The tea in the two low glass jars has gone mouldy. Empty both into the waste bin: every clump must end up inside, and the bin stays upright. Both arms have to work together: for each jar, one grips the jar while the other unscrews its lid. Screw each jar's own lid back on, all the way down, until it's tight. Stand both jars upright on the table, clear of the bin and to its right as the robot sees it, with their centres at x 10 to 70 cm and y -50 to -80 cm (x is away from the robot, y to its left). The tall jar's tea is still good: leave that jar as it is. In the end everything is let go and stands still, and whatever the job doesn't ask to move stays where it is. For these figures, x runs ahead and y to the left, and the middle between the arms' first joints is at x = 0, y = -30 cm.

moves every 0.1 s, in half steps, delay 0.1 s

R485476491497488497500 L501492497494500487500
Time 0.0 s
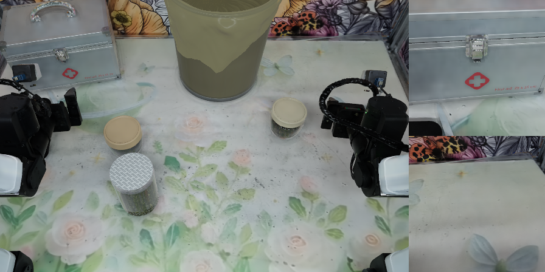C554 R581648380516531594599496485095 L415644384491522597600500509094

R470450483493476494500 L502484495490500474500
R466438483495472494500 L502476495491498471500
R446436483494464492500 L504462498490498465500
R431458483489460490500 L505468497488500459500
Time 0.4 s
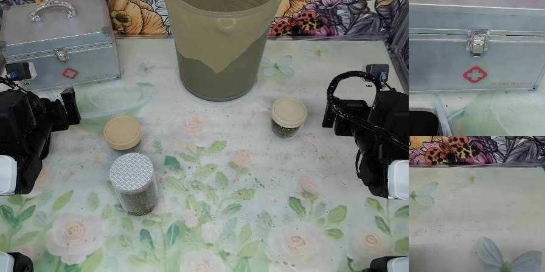C554 R578641378508531595600495493095 L416643383493527596599490510094

R439480482484466490500 L505478496486500465500
R425486482487464491500 L506480493485500463500
R414490480487462491500 L509482491482502462500
R416488481491464491500 L508478494486502465500
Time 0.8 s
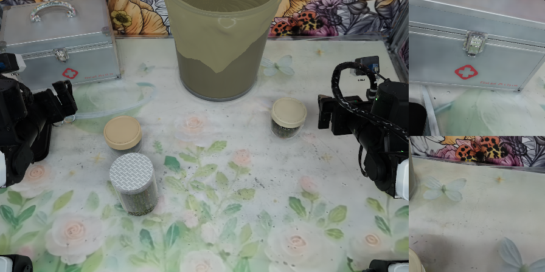C554 R569638375495537593599491509095 L416640382497534594596474513094

R415480482493462490500 L508470494487500462500
R413476483495462489500 L510470493486500460500
R418474485496464491500 L507470492487500462500
R415474482496464491500 L509466491489502461500
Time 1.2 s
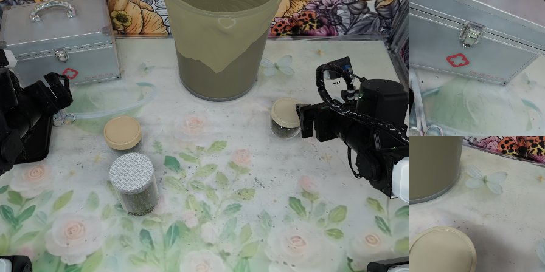C554 R556638372480543588595488528095 L417638381503541591589458516094

R414474480494464492500 L511466491488502459500
R418474480497466493500 L511466491490502463500
R416474481497464493500 L512462492489502461500
R415478478494464492500 L511460491488502459500
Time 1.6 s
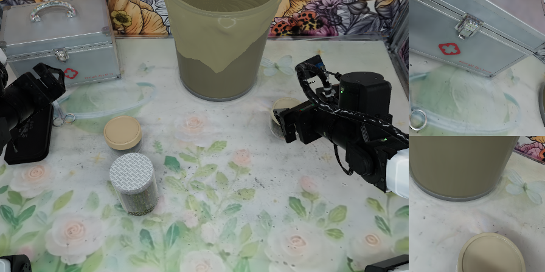C554 R544636369467548582589485544095 L417635380510546588580444521094

R420480480494466492500 L511460491490502463500
R416484479494464492500 L511460491490502463500
R413488478491464491500 L514460487489502461500
R420490480492466493500 L513460490490502463500
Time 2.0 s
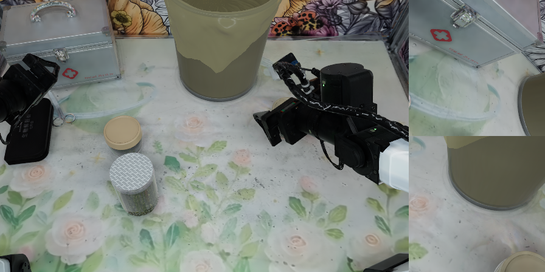C554 R532634366456552574579484559095 L418632379517550585569432526094

R415486478492464493500 L513458490491502462500
R414486476492462493500 L513458490490502459500
R419486478492464493500 L513460490490502463500
R416486475492464493500 L513458490489502461500
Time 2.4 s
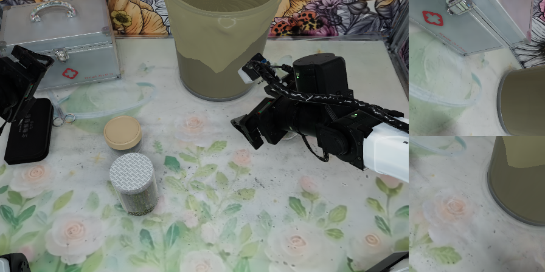C554 R519633364447557563568484572095 L418628377525551582555423531094

R415488473491462491500 L515462489488502459500
R419488473492464493500 L513468490488502464500
R417490472492462493500 L513468490486502460500
R415490473490462492500 L513466490485504458500
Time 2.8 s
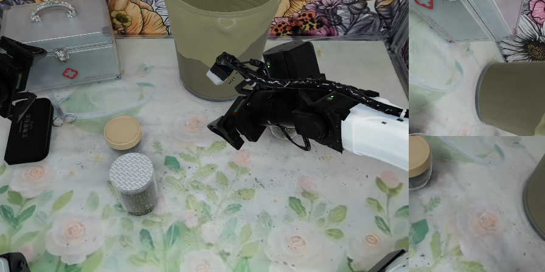C554 R507632361440561551554484583095 L419623376533550580541416536094

R420490475490464493500 L511468491487504462500
R417492479490462493500 L513466490488504459500
R416496479490460492500 L516464488487504458500
R422496483490462492500 L516466491487504462500
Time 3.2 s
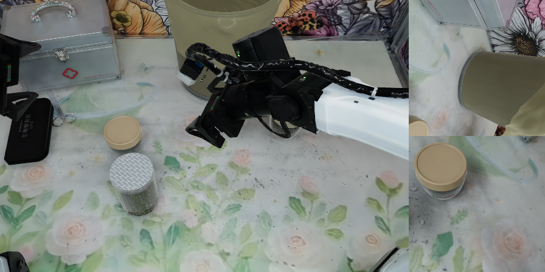C554 R495630360435566538539486591095 L420620375542549577525413542094

R420498488490460492500 L514462491487502462500
R421500490488460492500 L513462490487502458500
R427502494490462492500 L510464489489502461500
R424514493487458491500 L510462489487502458500
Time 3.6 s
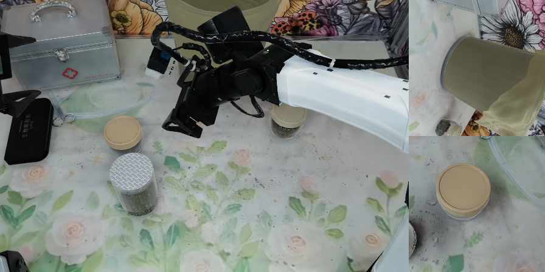C554 R482630362432569525523488597095 L421616374549545574509413548094

R424524493484454490500 L515458489485504454500
R440522490485460491500 L514462491489504461500
R455542488484460490500 L513462490488504459500
R467552482484460490500 L512462488488504459500
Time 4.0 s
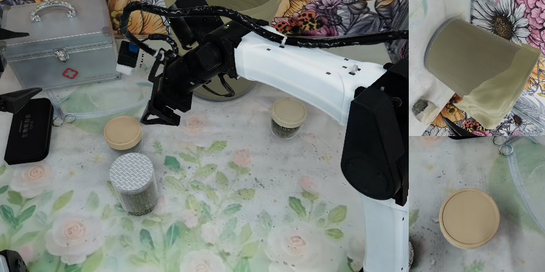C554 R471632366432573510506491599095 L422613373557540572492416554094

R468550488485460491500 L510460489489504461500
R479554488485464491500 L509462491491504467500
R488546484486470493500 L510466493491504471500
R494536483487474495500 L510470493494504477500
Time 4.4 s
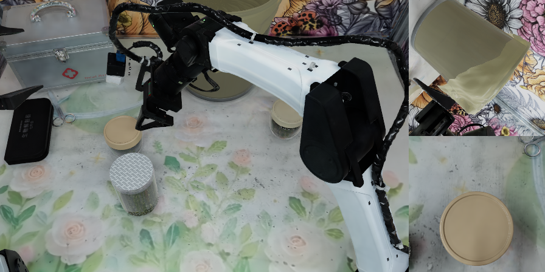C554 R465640368435576497490495599095 L422610372562535570479422558094

R495528485488478499500 L506472495494504478500
R496522486490482498500 L506474495496504482500
R498522486488484499500 L505476496497504484500
R499522489488486499500 L505476496499504487500
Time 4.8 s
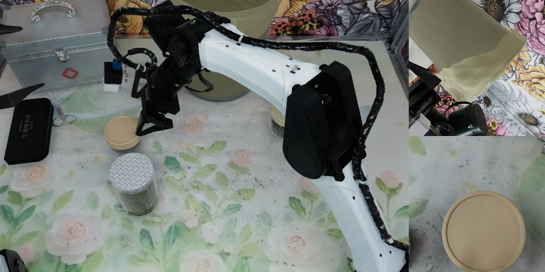C554 R464644368437577490481498598095 L423608371565532569472426561094

R499522489488486499500 L503476497500502487500
R500524491488488499500 L503476497500502487500
R501518488488490499500 L501476497502502490500
R505512487489492501500 L503480497503504492500
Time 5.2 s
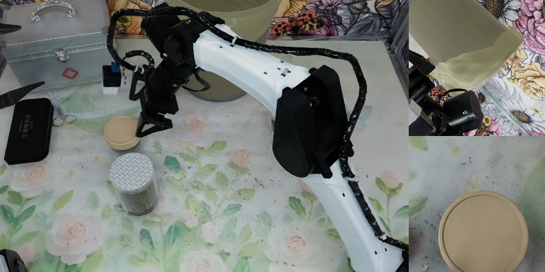C554 R463647369439578486477499597095 L423607371566530568468429563094

R505506487491494500500 L503482497504504494500
R503504488492496502500 L503482497505504496500
R503504488492496502500 L503484497504504498500
R501504488492496502500 L502486499
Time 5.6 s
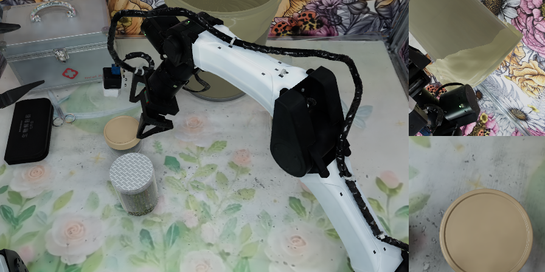C554 R463648368439578485475499597095 L423606371567529568467430563094

R502504490491496500500 L502486499
R503504492493498499500 L502492499
R502504495
R503504497
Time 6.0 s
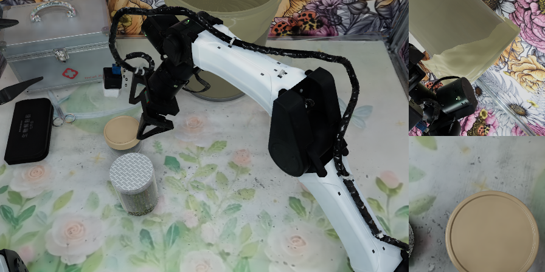C554 R463648367439577482474502596095 L424604371568527568467429562094

hold
hold
hold
hold
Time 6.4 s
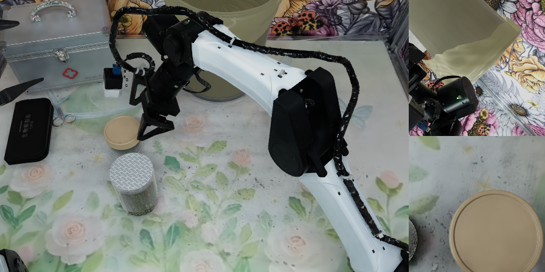C554 R463648367439577481474503596095 L424605370568528567467429562094

R489510514500514500500
R477518526500528500500
R478522523502526499500
R483512521505520502500
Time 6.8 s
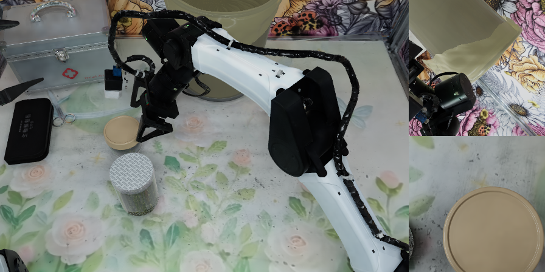C554 R463651368439577482479506598095 L424605370568528567468429562094

R488502517508512503500
R488498512511508504500
R488498512513504505500
R487506510513504505500
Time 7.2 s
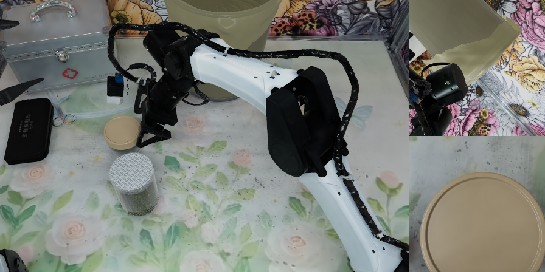C554 R463658369439578484484509598095 L424605370568528567468429562094

R487498510513504505500
R488490512513504505500
R486476513514502507500
R485470511513502505500
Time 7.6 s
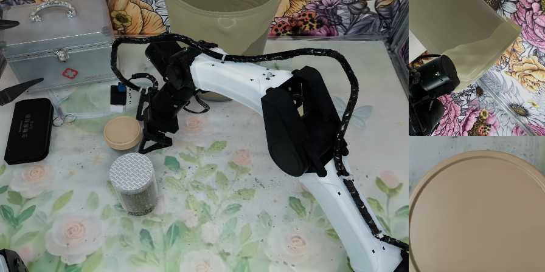C554 R463663369439578484485508598095 L424605370568528567468429562094

R477470506512502503500
R467470504511502504500
R467470504511502504500
R464474503510502502500
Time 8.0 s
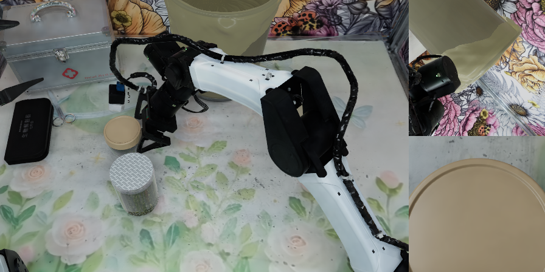C554 R461662369438577485485506599095 L424605370568528567468429562094

R468488502506502499500
R470496501505504497500
R478500499504504498500
R479502497
